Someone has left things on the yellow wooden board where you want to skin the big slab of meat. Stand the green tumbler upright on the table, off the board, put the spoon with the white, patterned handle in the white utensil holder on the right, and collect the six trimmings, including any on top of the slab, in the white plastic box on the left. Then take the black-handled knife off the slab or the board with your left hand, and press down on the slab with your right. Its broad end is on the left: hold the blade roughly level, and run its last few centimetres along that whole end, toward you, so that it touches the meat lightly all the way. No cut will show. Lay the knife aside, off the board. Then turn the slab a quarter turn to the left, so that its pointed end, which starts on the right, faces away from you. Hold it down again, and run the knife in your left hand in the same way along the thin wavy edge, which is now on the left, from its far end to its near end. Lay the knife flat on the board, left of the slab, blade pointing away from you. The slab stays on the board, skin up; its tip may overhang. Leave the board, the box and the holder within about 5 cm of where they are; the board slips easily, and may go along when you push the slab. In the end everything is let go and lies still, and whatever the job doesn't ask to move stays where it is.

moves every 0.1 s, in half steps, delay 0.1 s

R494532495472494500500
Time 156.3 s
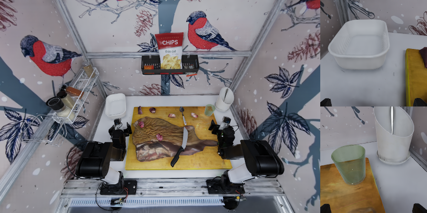C550 R601691377521525595597507477086 L428691376474522594596503526085

R488566487442490501500
R483548496426484501500
R482522503422482500500
R483502511415480502500
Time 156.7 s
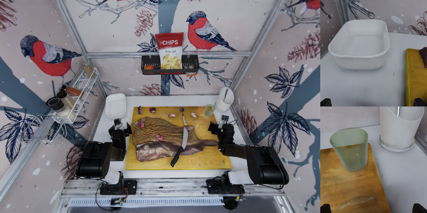C550 R599692380516546587598502481086 L428691376474522594596503526085

R482496509407480502500
R482500509402480504500
R482510503398482506500
R483524499395482506500
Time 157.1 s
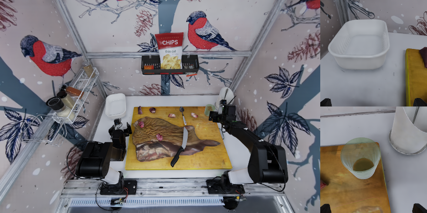C550 R597682391509573568599498489086 L428691376474522594596503526085

R481522497397482507500
R480520502407484508500
R480520502414486509500
R486518522441488505500
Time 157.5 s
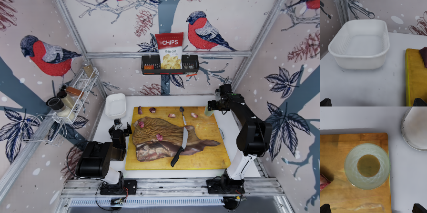C550 R596680402503593536600498496086 L428691376474522594596503526085

R490514543465492504500
R491514516476494503500
R491510492482496503500
R489512470483496501500
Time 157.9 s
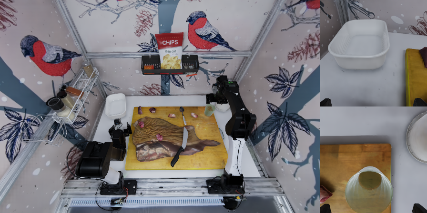C550 R596681411502596527600499497086 L428691376474522594596503526085

R491508477487496503500
R492506485492496501500
R492504488493496502500
R492504494496496502500
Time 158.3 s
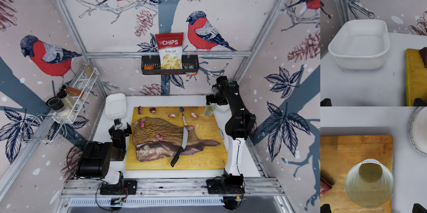C550 R596682408501597522600499498086 L428691376474522594596503526085

R494504498
R497504500
R499504502
hold
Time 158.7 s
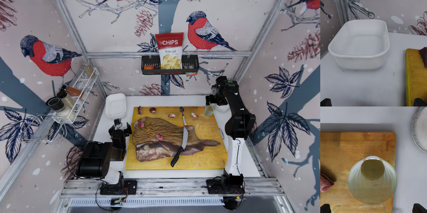C550 R595682408500598521600500499086 L428691376474522594596503526085

hold
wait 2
R499514504
R498530509
R497554513
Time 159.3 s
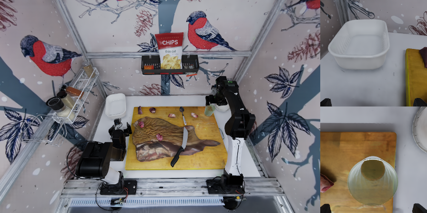C550 R595683408500598521600500500086 L428691376474522594596503526085

R497568516
R497566519
R499560523
R500554521
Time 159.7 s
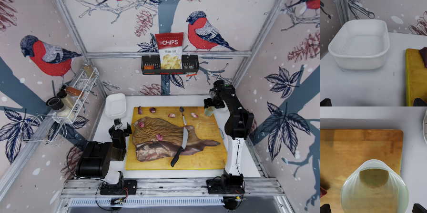C550 R595693409500598519600500500086 L428691376474522594596503526085

R502552520
R501536514
R501522511
R500512506
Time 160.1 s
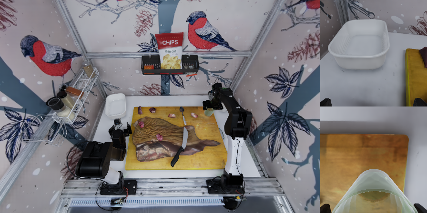C550 R595698411500598521600500500086 L428691376474522594596503526085

R500510503
R500508500500502500495
R501506498498502499495
R501500498498502499490
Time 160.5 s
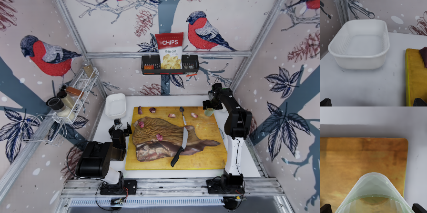C550 R595698411500598522600500500081 L428691376474522594596503526085

R501496498498502499490
R501496498498502499490
R501494498498502499490
R501494498500502500490
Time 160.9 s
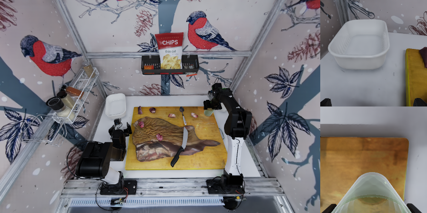C550 R595699411500598522600500500071 L428691376474522594596503526085

R501494498500502500495
R501494498500502500495
R501494498500502500495
R501494498500502500505
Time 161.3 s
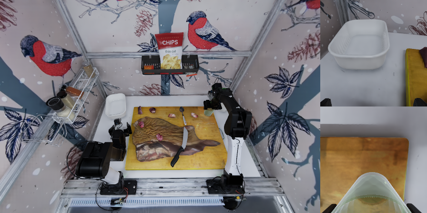C550 R595699411500598522600500500071 L428691376474522594596503526085

R501494498
R501494498
R501496498
R502496501
R502496501
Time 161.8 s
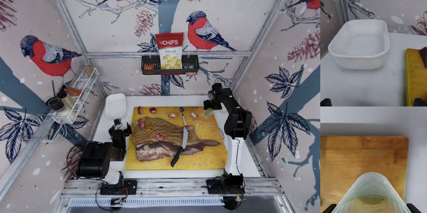C550 R595699411500598521600500499071 L428691376474522594596503526085

R502496501
R500496503
R500496503
R500482484493500499500
R500468466484500500500
R501438474487498500500
R500424484492498501500
R502416491503500500500
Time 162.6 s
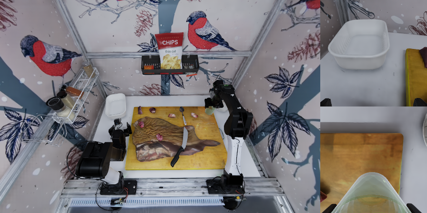C550 R595689410500598520600500499071 L428691376474522594596503526085

R503416490511502499500
R514440468504508501500
R523438457504514501500
R537448440507520504500
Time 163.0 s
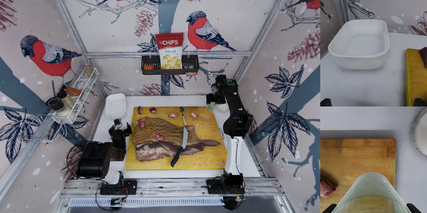C550 R595679409500597523600501498071 L428691376474522594596503526085

R550466425509526502500
R567494399509530502500
R573506391513534500500
R573516379514534499500
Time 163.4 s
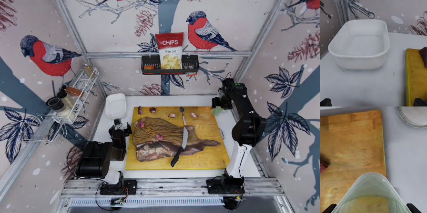C550 R603679390501598519599502484071 L428691376474522594596503526085

R573516376514532496500
R574518374512530495500
R573522373511530493500
R572526377509528492500
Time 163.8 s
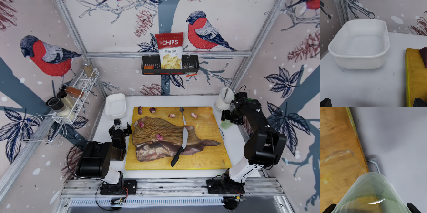C550 R613684366505598519594502466071 L428691376474522594596503526085

R568528382509526492500
R560534407511522491500
R552544429512518489500
R532556462509508492500
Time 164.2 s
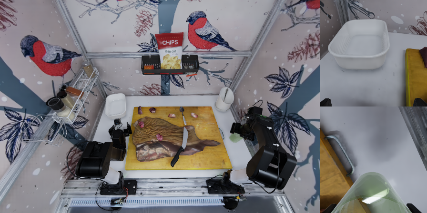C550 R622689347510598520587501451071 L428691376474522594596503526085

R521564484506502492500
R510554498504498495500
R506544500504498495500
R506532500
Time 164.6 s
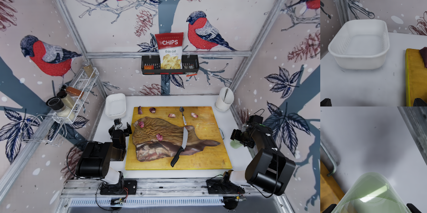C550 R623698344511597520586501449071 L428691376474522594596503526085

R505530497500500497500
R505526497
R507526498
R504530493
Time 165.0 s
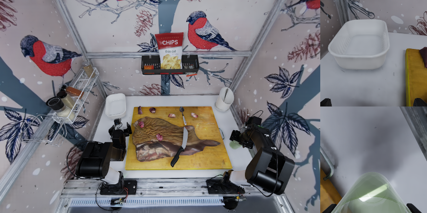C550 R623700344511597520586501449071 L428691376474522594596503526085

R501530490497500500500
R501524490
R502518491
R504518493498500499515
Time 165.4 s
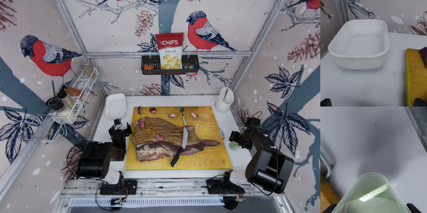C550 R623702343510598519586501449071 L428691376474522594596503526085

R502518491498500499515
R502518491498500499510
R501518490
R502516491
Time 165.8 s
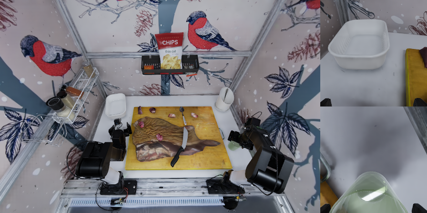C550 R623702344511597520586501449084 L428691376474522594596503526085

R502516491
R501516490
R501514490
R502508494
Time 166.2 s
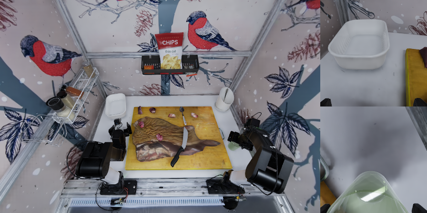C550 R623704343511598519586501449084 L428691376474522594596503526085

R504502498
hold
hold
hold
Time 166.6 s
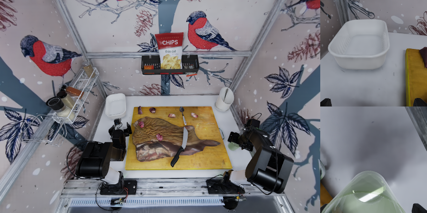C550 R624704342511598519586500449084 L428691376474522594596503526085

hold
R488484480493500505500
R478468464485500508500
R476434464488502508500
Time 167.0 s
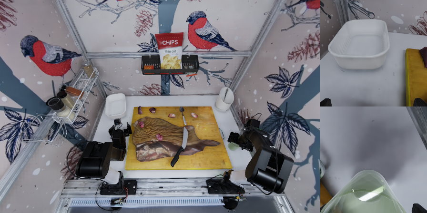C550 R622705340509598515586500449084 L428691376474522594596503526085

R480400478496504502500
R472398515507502498495
R458418538510500498495
R426454566507492504490
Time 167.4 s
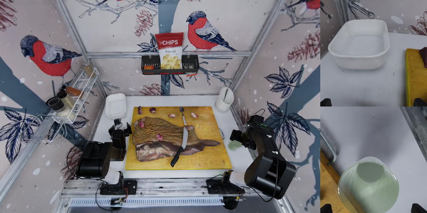C550 R620691342510598518587500450080 L428691376474522594596503526085

R408476585506488505491
R391488599505484507490
R383490605505484507491
R382486610506480505490
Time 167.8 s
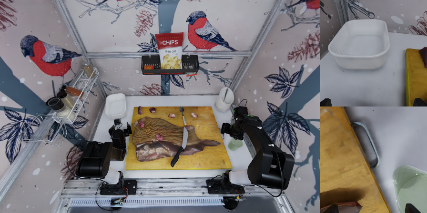C550 R602691355505598518593502464066 L428691376474522594596503526085

R380484611506478505491
R380486608505476504490
R378488604502476504492
R379490600499476504490
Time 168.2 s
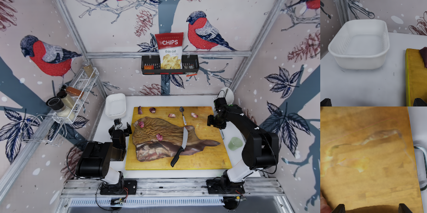C550 R585691371500598519597504478054 L428691376474522594596503526085

R380490593497474503493
R381494586493474502500
R381496580492474501500
R386498574492474501500
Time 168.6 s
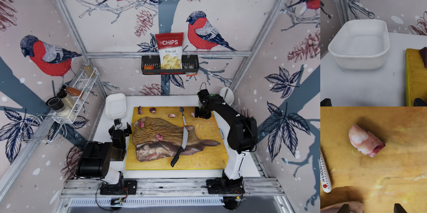C550 R565691389497598519600504493046 L428691376474522594596503526085

R395498563492476501500
R410494560497480503500
R422490562505486504500
R452492533502490504500
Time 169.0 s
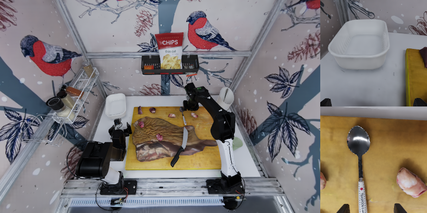C550 R547691407494597522600505506046 L428691376474522594596503526085

R475496502497494503500
R491500479492496501500
R493498484494498500500
R492498485
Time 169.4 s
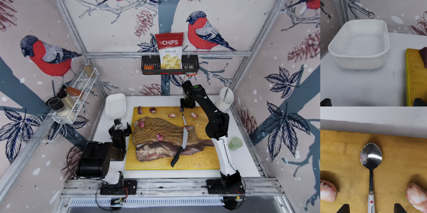C550 R545691409493597522600505507046 L428691376474522594596503526085

R492496488
R491496489
R491494492
R493492496
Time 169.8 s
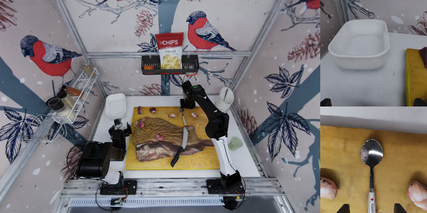C550 R545691407493598520600505508046 L428691376474522594596503526085

R497492500
R500492500
R500492503
R502492504
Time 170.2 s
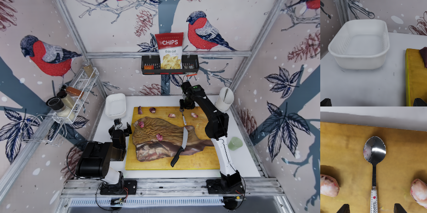C550 R544691407493598520599506509046 L428691376474522594596503526085

R500492503
R500492503
R500492503
R500492503
R500492503
R500494503
R499510507
R497526510
R496552515
R495570519
R492578522
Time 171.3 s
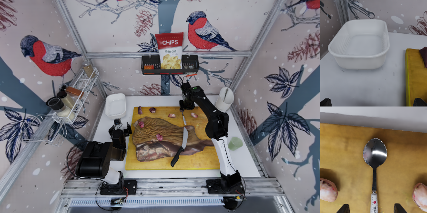C550 R544695408493598520599506509046 L428691376474522594596503526085

R492580525
R493580520
R494578516
R497578513
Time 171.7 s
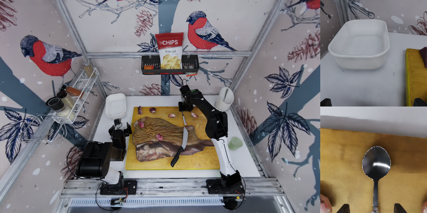C550 R543701410492597523599506509046 L428691376474522594596503526085

R498580509494502498500
R500578503491502498500
R501574498490502497500
R504562495490502497460
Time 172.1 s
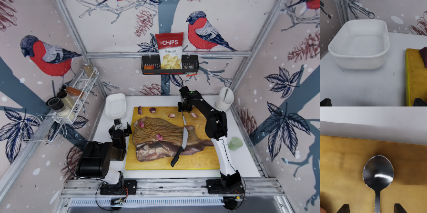C550 R542705412491596525599507509046 L428691376474522594596503526085

R502554494490502497460
R504554493490500497476
R504554493490500497500
R504548493490500497500
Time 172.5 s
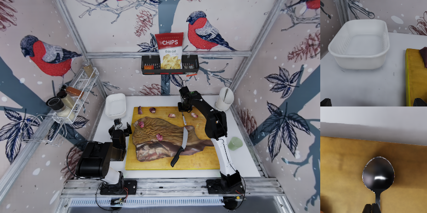C550 R542705412491596525599507508000 L428691376474522594596503526085

R504540493490500497500
R504540493490500497500
R504540493490500497500
R502540494490500497500
R502540494490500497500
R502538494490500497500
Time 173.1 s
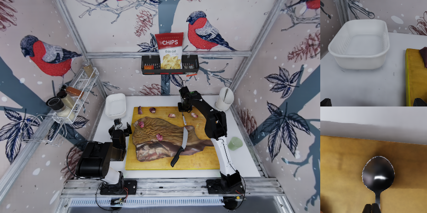C550 R542706412491597524599507508000 L428691376474522594596503526085

R504528493493500496500
R501512496
hold
hold
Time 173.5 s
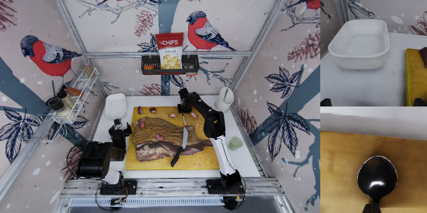C550 R542710412492598521599506508000 L428691376474522594596503526085

R501498498500500500514
R503498497498500499509
R501496493497500497523
R501494490495500496515
R503492487495500496528
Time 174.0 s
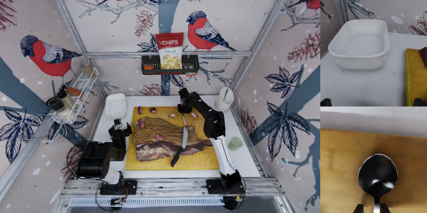C550 R542709411493598519599506508025 L428691376474522594596503526085

R503494481493500496519
R505498463486500491510
R507496451482500487500
R506500453483500489500
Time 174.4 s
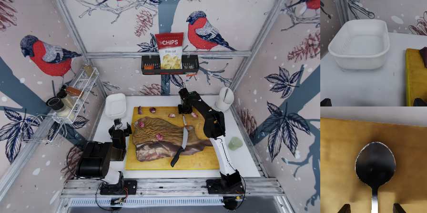C550 R543709407495599513600504508044 L428691376474522594596503526085

R506504458486500488500
R507518470492500491500
R509528476495500493500
R507522482
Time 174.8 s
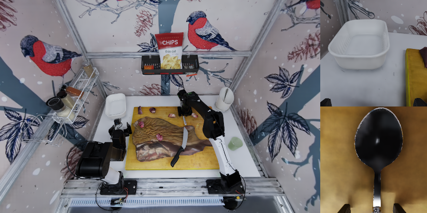C550 R543710402498600508600501508044 L428691376474522594596503526085

R506514490
R505514491
R505514488495502496500
R505512488495502496460
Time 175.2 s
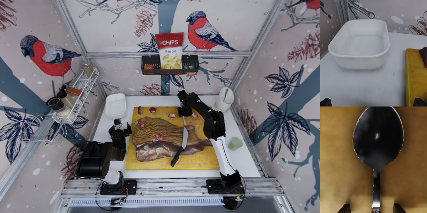C550 R543710402498600509600501509044 L428691376474522594596503526085

R506510487495502496460
R502510488494500498477
R502510488496500499491
R501504490496500499491
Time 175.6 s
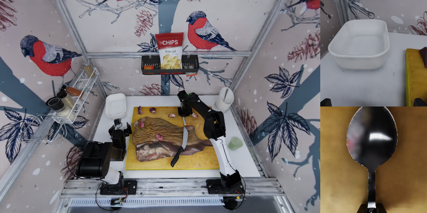C550 R544710402499600510600500508010 L428691376474522594596503526085

R501500490496500499491
R501500490
R501500490
R501500490
R501500490
R501500490
R501500490
R499500492
R501500493
R501500493
hold
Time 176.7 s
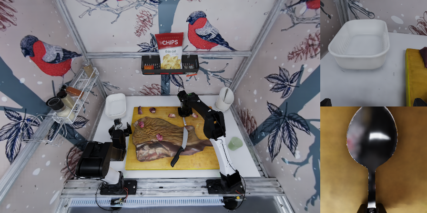C550 R544710401500600508600499508010 L428691376474522594596503526085

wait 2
R501480498503500500491
R501460496506500502491
R496416507518498507491
R493376518531496513491
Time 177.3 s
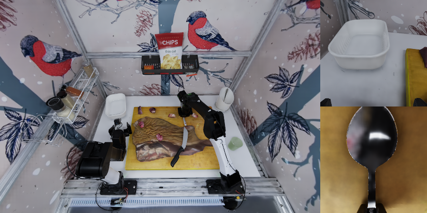C550 R544710400500600507600499508010 L428691376474522594596503526085

R506334542553496524491
R523308563574496533491
R566318579588498538491
R612334597597502537491
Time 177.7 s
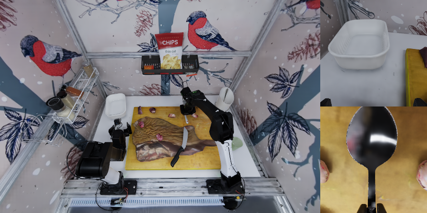C550 R548692399491597523599508509010 L428691376474522594596503526085

R645354601605506528491
R652358599612506516491
R644352590619502508491
R644336584622502501491
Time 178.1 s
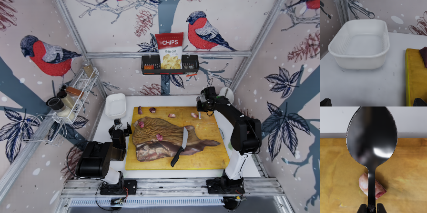C550 R576685404487583554599514502010 L428691376474522594596503526085

R647326580624504492491
R657322572624508484491
R651330559614510476491
R640338547607512469491
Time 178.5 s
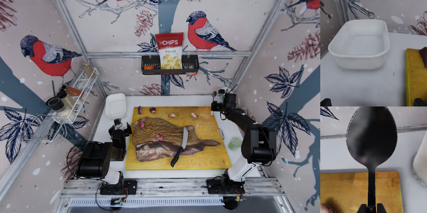C550 R602678410494557582599512499010 L428691376474522594596503526085

R611368536584512471491
R590402523563510477491
R553424518545506483491
R528436513534502487491
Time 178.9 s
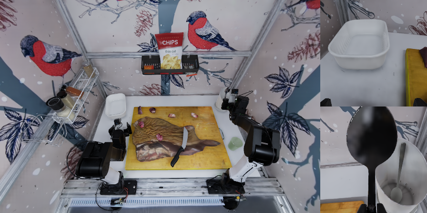C550 R617672413505537593600506493010 L428691376474522594596503526085

R511434512532498487491
R508432509530498489491
R506434508529498488491
R506438508527498489491
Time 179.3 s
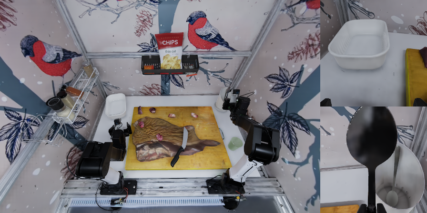C550 R618671413505535594600505493010 L428691376474522594596503526085

R508442506525500489491
R508446506522500492491
R506452505519500493491
R505460504515500494491
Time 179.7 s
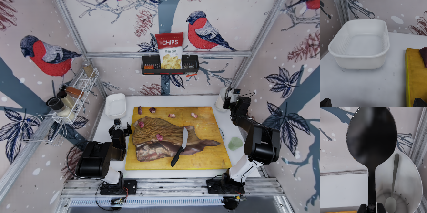C550 R618668414505529596600502494010 L428691376474522594596503526085

R502470501511500496491
R500480500507500498491
R501486498
R500490497
